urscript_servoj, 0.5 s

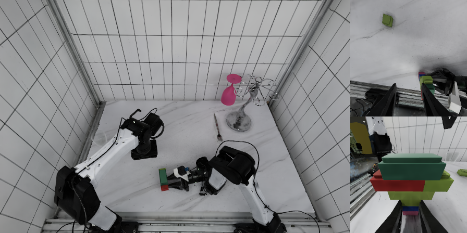R joints 44 134 40 83 -55 -8, 195 85 40, -19 98 -10, 98 19 -1, 31. L joints -29 88 79 -75 -7 -40, 262 180 172, 14 5 -99, 18 -98 -2, 47. Camera -119 47 893, 64 1 -76, 1 -100 0
servoj([0.7594, 2.3334, 0.6988, 1.4525, -0.9665, -0.1328]) # right
rq_move(170) # right
servoj([-0.5143, 1.5428, 1.3771, -1.3083, -0.1229, -0.6905]) # left
rq_move(128) # left

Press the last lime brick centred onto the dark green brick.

rq_move(255) # right
servoj([-0.0987, 1.7924, 1.3647, -0.9075, -0.0195, -0.0035]) # left
rq_move(120) # left
